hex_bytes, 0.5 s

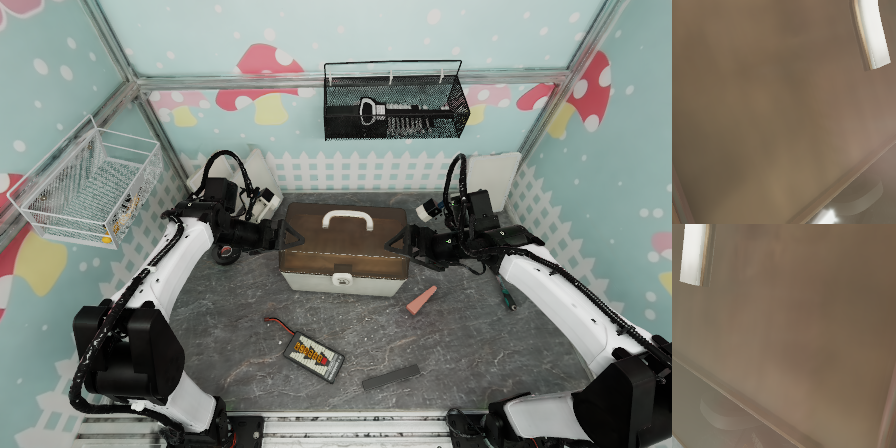R 154 580 390, -70 65 31, 70 70 12, 92. L -118 584 419, 75 62 22, 66 -67 -34, 94. Camera 795, 0 77 63, 100 0 0

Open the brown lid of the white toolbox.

8FA7127307FD8937670369078E77487FB8B18CC008
